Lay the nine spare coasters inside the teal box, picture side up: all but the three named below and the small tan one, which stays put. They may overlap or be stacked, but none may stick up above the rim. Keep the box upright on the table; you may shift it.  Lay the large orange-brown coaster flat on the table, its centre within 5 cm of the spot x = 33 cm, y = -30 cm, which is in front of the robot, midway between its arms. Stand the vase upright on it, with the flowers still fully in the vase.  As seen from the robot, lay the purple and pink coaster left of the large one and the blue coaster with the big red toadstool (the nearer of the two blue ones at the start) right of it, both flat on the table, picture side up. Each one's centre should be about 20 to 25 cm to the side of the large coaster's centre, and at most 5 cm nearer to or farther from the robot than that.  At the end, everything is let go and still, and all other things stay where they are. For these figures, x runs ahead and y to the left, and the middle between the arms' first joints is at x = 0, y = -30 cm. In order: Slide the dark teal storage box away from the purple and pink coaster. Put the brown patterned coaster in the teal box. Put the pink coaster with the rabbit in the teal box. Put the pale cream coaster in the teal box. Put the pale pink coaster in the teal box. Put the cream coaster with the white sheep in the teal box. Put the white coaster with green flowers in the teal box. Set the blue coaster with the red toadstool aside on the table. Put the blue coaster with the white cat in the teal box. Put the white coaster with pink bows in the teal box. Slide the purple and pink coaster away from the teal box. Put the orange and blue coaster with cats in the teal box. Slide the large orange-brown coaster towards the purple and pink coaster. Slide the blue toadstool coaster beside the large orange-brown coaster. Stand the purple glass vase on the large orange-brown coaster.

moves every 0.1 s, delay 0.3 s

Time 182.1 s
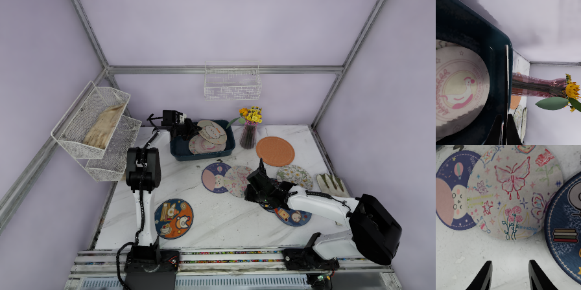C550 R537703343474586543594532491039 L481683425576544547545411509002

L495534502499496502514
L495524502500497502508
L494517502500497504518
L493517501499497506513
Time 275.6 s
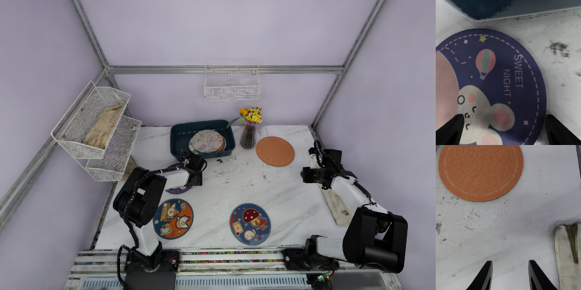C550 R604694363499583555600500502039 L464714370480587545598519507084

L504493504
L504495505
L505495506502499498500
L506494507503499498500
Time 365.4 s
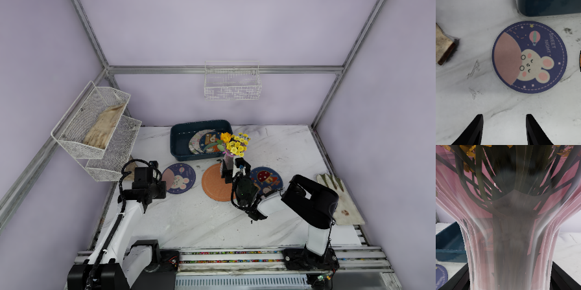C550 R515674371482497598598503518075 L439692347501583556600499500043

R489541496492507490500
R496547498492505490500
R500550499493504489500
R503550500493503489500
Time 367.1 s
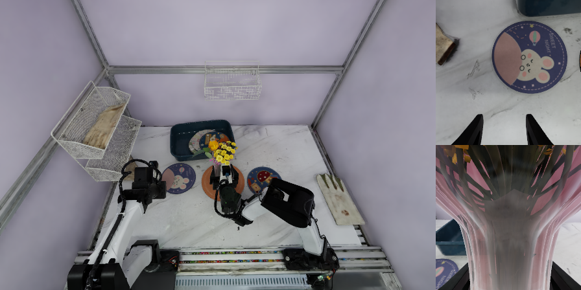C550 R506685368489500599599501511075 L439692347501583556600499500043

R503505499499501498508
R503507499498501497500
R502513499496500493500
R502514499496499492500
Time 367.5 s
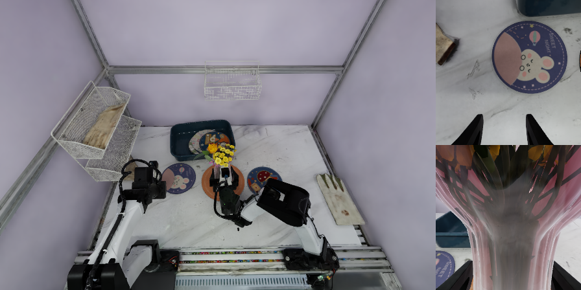C550 R507686368490500600599503510086 L439692347501583556600499500043

R502514499496499492500
R501512499497499493500
R502510498498499495508
R501507498498499496508
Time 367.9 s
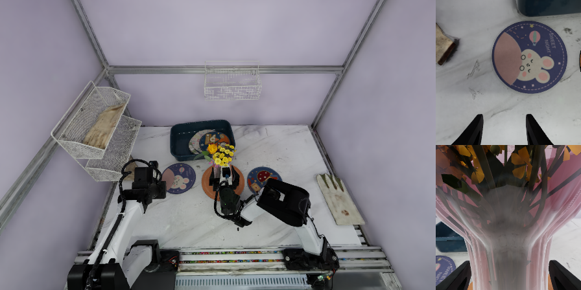C550 R507687368491501600600502509083 L439692347501583556600499500043

R501505495499499498506
R500501491
R501498483
R502496478
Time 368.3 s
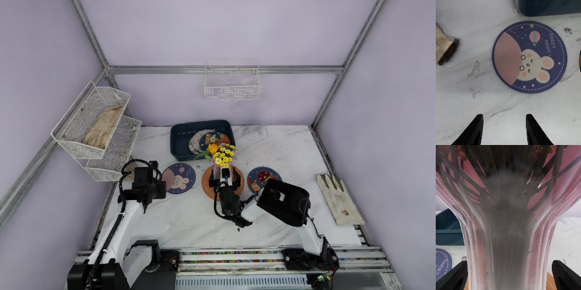C550 R508690368491504600600497509091 L439692347501583556600499500043

R505492473499500501500
R508490472498500502500
R508490480498501503500
R508493483497501503500
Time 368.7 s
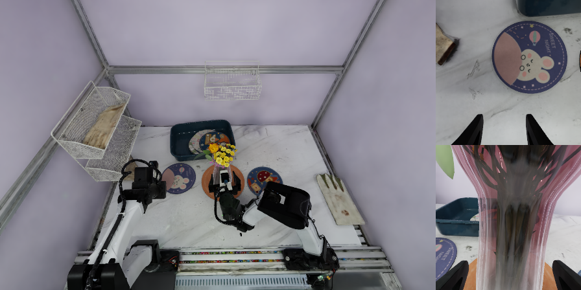C550 R507691362488506599599495513092 L439692347501583556600499500043

R508498486496500501500
R509500485495500500500
R507499487496500500500
R506499490496500500500
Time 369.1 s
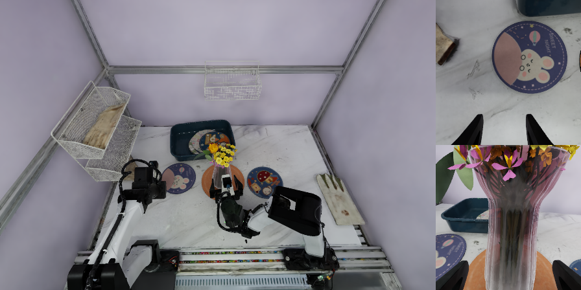C550 R508688355485508599599496515092 L439692347501583556600499500043

R506502492497500500500
R506502493
R505501492497500500500
R504500492
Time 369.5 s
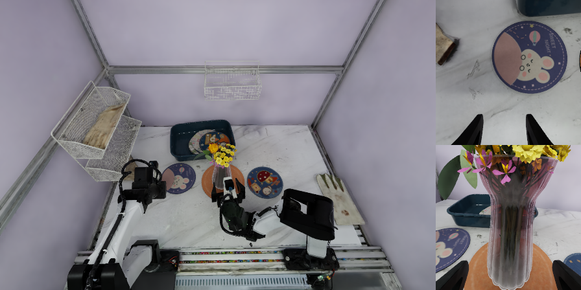C550 R510686350482512598598496518092 L439692347501583556600499500043

R504498493498500501500
R504499496
R504501498
R502501500
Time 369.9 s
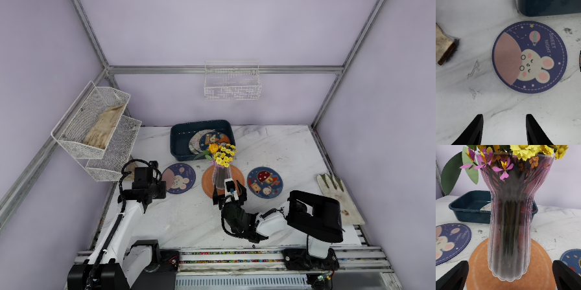C550 R510686347481515597598497520092 L439692347501583556600499500043

hold
hold
hold
hold
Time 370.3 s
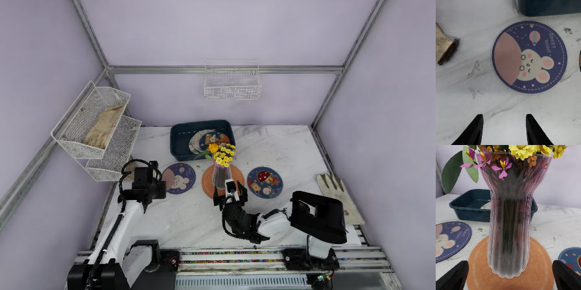C550 R511687347481516597598496520092 L439692347501583556600499500043

hold
hold
hold
hold
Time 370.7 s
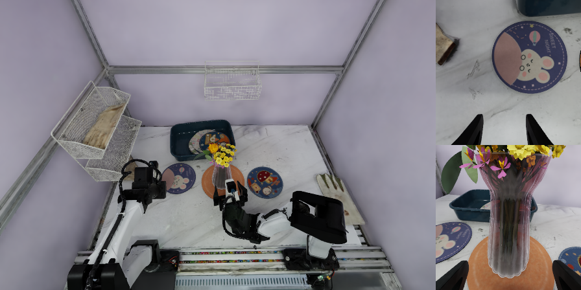C550 R511687347481516597598497520092 L439692347501583556600499500043

hold
hold
hold
hold
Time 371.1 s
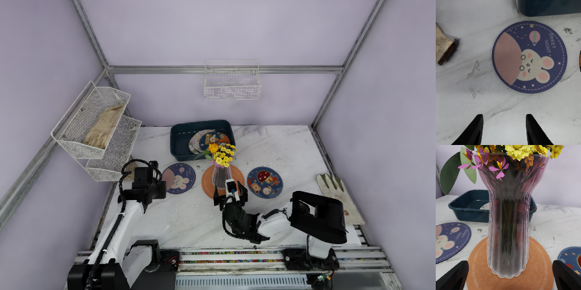C550 R511687347482515597598497519092 L439692347501583556600499500043

hold
hold
hold
hold
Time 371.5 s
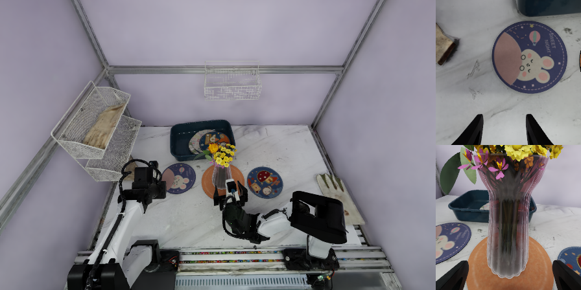C550 R511687347482515597598497519092 L439692347501583556600499500043

done
